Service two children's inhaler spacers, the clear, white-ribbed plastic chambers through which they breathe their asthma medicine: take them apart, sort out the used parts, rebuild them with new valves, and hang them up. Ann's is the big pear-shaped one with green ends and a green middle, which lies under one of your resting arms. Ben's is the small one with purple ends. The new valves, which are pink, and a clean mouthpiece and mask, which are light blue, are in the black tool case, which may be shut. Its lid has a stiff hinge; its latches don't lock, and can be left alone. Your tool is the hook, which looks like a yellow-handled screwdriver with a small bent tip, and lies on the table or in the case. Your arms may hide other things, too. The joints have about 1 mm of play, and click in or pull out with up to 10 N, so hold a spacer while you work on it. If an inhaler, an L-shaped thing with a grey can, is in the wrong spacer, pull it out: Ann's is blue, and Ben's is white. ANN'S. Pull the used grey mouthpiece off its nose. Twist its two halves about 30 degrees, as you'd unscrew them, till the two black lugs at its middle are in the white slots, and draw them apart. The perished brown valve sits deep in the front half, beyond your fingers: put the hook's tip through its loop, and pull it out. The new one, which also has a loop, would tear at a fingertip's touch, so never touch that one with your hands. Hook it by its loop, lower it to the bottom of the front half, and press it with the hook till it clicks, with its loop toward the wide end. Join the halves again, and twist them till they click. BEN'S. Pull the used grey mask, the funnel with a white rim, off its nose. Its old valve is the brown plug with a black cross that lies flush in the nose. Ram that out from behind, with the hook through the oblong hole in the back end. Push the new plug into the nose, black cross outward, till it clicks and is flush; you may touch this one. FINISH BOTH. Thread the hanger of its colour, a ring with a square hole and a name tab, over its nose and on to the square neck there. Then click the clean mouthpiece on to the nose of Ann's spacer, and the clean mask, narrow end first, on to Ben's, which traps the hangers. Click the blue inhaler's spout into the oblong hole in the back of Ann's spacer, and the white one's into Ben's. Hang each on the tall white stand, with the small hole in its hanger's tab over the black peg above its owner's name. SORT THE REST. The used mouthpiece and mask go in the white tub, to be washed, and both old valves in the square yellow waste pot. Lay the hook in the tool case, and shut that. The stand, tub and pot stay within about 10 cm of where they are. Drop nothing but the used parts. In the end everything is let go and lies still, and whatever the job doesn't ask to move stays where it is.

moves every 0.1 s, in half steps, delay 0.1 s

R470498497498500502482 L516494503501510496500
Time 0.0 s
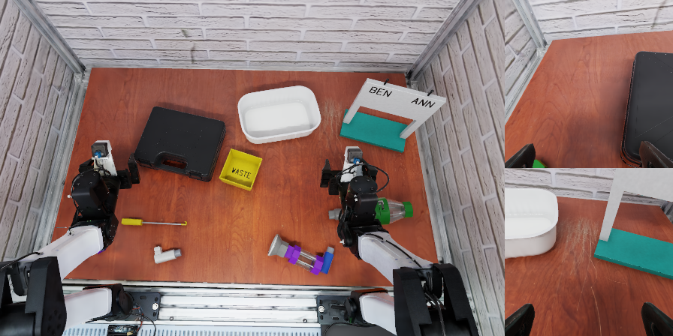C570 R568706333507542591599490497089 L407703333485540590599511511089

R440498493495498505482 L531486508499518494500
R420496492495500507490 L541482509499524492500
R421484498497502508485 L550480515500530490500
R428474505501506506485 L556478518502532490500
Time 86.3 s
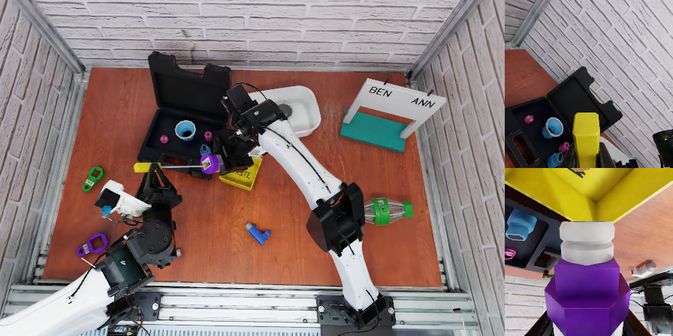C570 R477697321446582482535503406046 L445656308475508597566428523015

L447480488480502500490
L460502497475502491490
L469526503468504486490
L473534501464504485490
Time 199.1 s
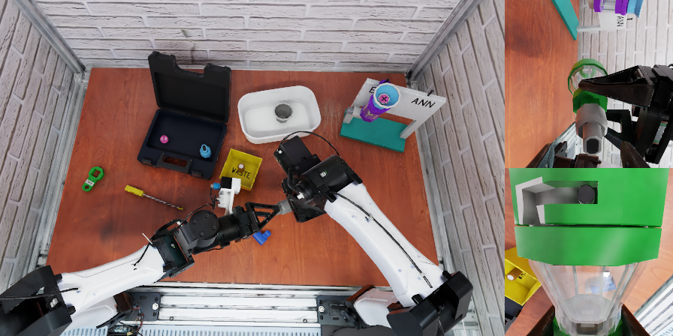C570 R529691295496600507536508407044 L515680290589525539524403508056

L519496509
L515496507
L517500507
L517504505
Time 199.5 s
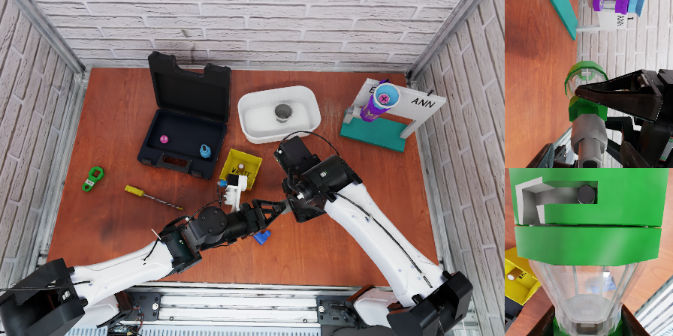C570 R529691295496600507536508407044 L518680292589525539524403507056

L517504505
L517502505
L511500504
L506500503
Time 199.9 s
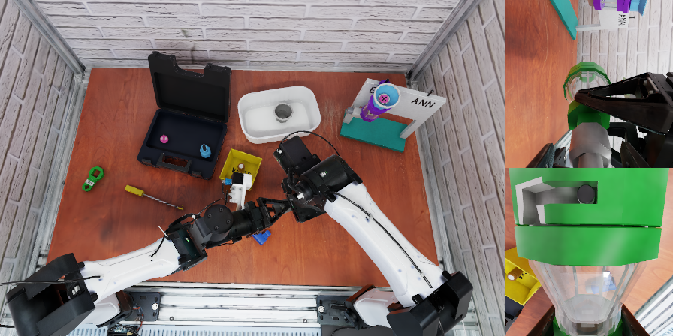C570 R529691295496600507536508407044 L520680293589525538524403507056

hold
hold
hold
hold
L500502500502500500460
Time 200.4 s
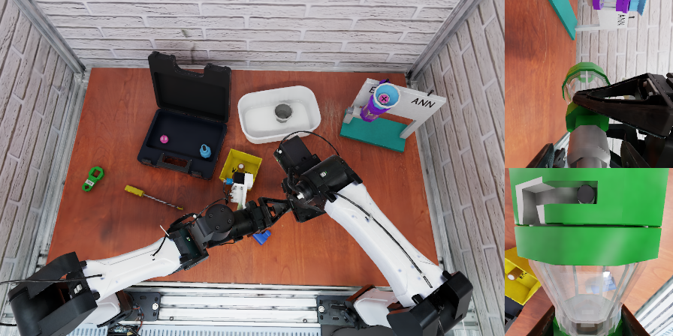C570 R529691295496600507536508407044 L520680293589525538524403507056

L500500500502500500460
L500500500502500500464
L500502498500500502470
L500502498500500502470
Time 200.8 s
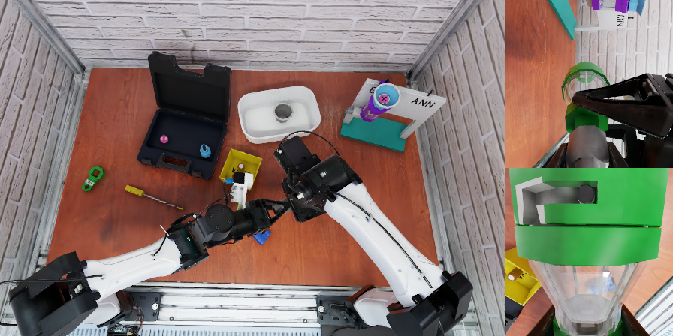C570 R529691295496600508536509407044 L520680293589524539524403507030

L500502498500500502470
R504500501501500496490 L498500498515506507490
R510502502501502494490 L498500498530510514490
R516502503501502492490 L497500495544514518490
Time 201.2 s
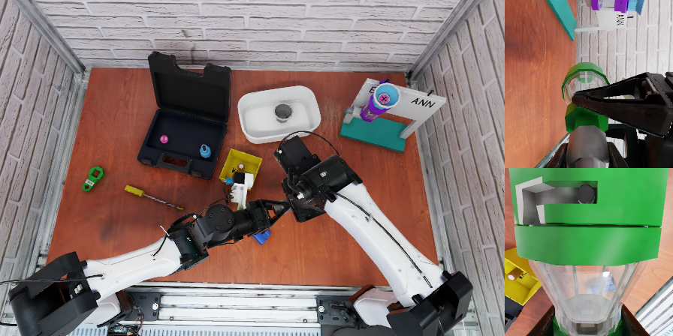C570 R529691295496600508537509407044 L521680293589524539525403503030

R522504504502504490490 L495498495549514521490
R520504504502502490490 L491498492551516521490
R522504504502502488490 L488498490549516521490
R522504504502502488490 L480496486547516521490
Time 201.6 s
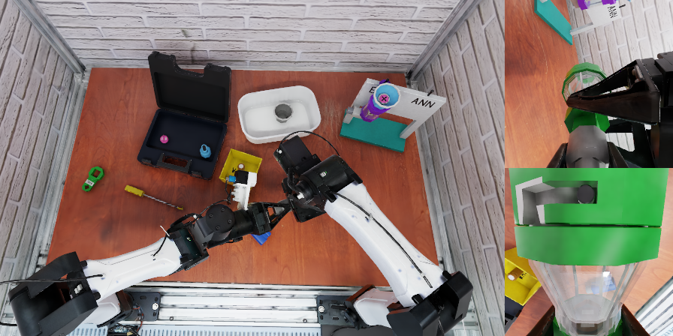C570 R529691295496600508537509407044 L521680292589524539534408480030

R524504504502502488490 L473494481545516520490
R524504504502504488490 L473494479532514514490
R531506508502504488490 L469494478523512510490
R539506511503504484490 L469492478515510507490
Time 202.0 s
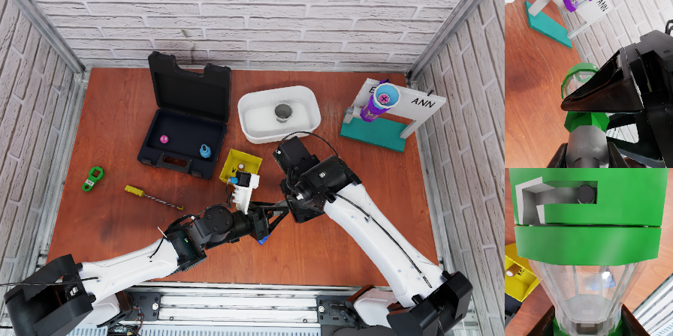C570 R527691294494600506537508408044 L520680291589525539540417461030

R544508514503506484490 L467492478511510506490
R552508517506506481490 L467492478509508506490
R552510517506506481490 L469494478509508506490
R535510508502502486490 L473502479507508505490
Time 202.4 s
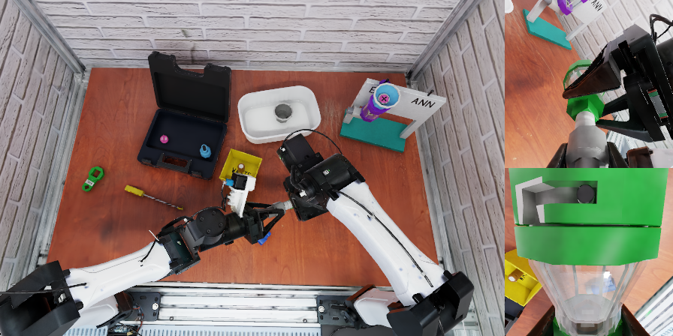C570 R530691296496600508536508407044 L517678289589524538541421454030

R522510500499500492490 L479508484503506505490
R518510499499500494490 L482508489499506504490
R515510497499500494490 L485506491
R513510496499500494490 L487504492
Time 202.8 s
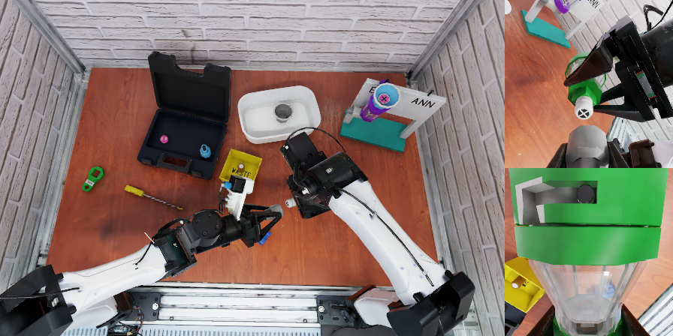C570 R532691297498600509536509407044 L515679288589525537542424451030

R513510494499500494490 L487502494
R513510494499500494490 L487500494
R511508496 L489500496
R509502497 L492502497
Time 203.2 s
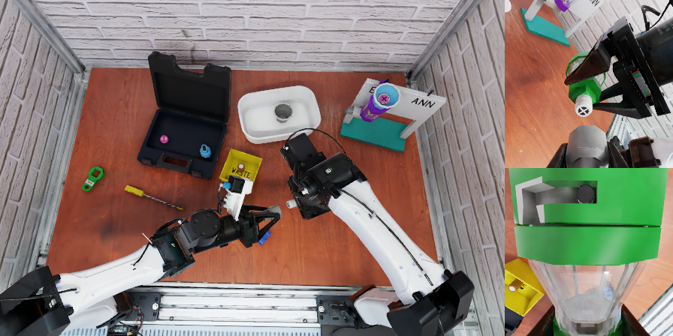C570 R533692297500600508536507407044 L514678287590525536541423451030

R504498499 L496504497
R504498499 L498504498
hold
hold
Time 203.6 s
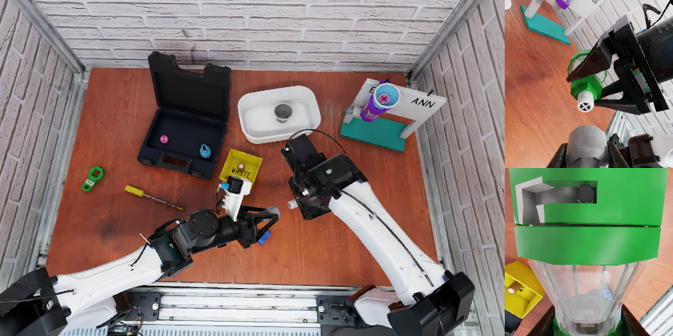C570 R534692297501600509536508407044 L514679287590526535541423451030

hold
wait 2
L489504528506500511490
L476508555510500522490
L472506568513500527490
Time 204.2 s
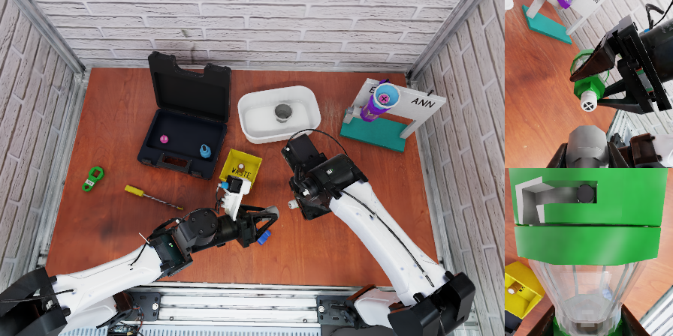C570 R534692297501600509536508407044 L511681290588530537545426451031

L479498573519504530490
L483506570520508536490
L488516567516510535490
L493526572513508539490
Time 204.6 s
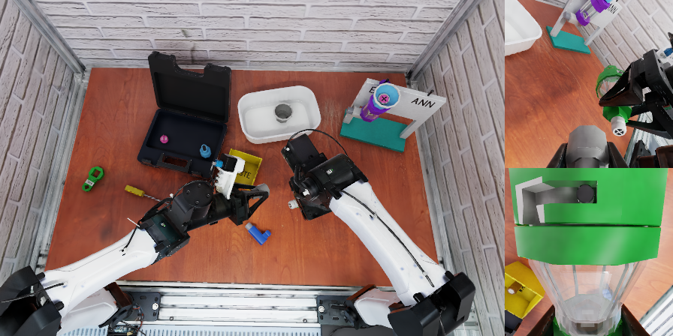C570 R534692297501600509536508407044 L507677303583536542555438444031

L497528573513508539490
L501522575514508537490
L504518580514506535490
L505520584514506535490
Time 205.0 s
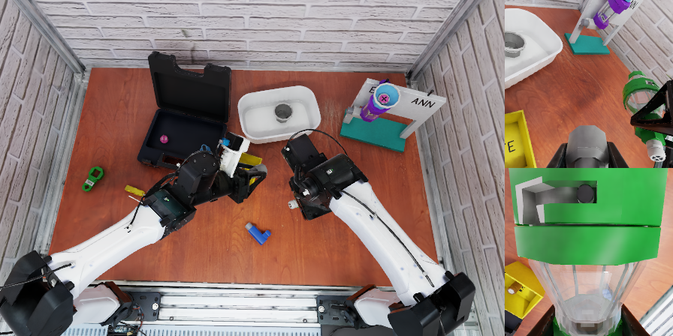C570 R534692297501600509536508407044 L507678316577546543563452439031

L507524585514504535490
L507528587516502537490
L506532589516500537490
L506532592518498538490
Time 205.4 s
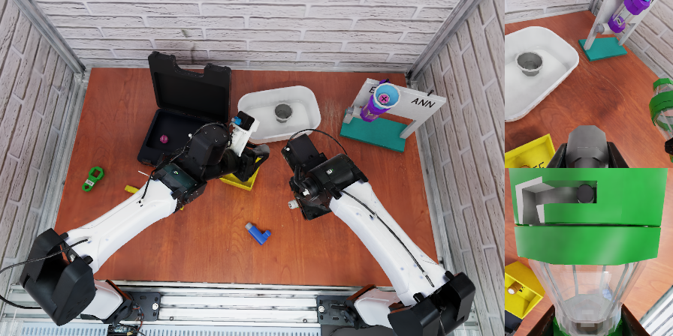C570 R534692297501600509536508407044 L509679329571553546568466434031

L503536594518498538490
L501540596517496540490
L499540593518496538490
L497548593516496537490
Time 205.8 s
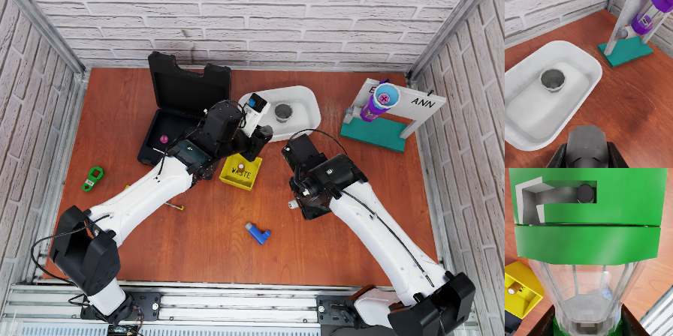C570 R534692297501600509536508407044 L511681343563558552572484432031

L496552593516496537490
L494554588516496535490
L489562585514496535490
L485568583514498537490
